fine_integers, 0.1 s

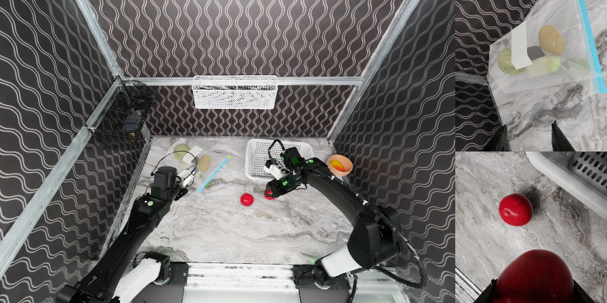R 290 -133 151, 10 41 -91, 51 -80 -31, 60. L 311 255 219, 81 0 -59, -46 -63 -63, 40. Camera -97 38 884, 64 2 -77, 2 -100 -1
28993,-13257,15124,-26519,-7001,-2855,6005,31103,25486,21865,-22587,10690,-11435,3978

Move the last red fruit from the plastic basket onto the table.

28460,-13033,9495,-26376,-7355,-4768,5520,31104,25489,21867,-22582,10687,-11433,3990
